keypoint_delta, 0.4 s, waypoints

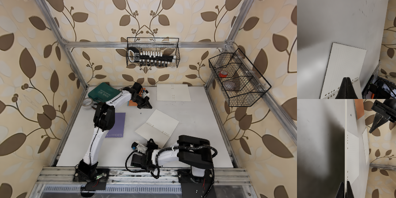R 13 819 330, 7 42 91, 26 -89 39, 2. L 11 806 585, 74 66 -9, 65 -75 -15, 0. Camera 884, -1 77 64, 100 1 0

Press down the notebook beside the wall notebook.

R498503498501495503498502499 L544530508499500499499500497
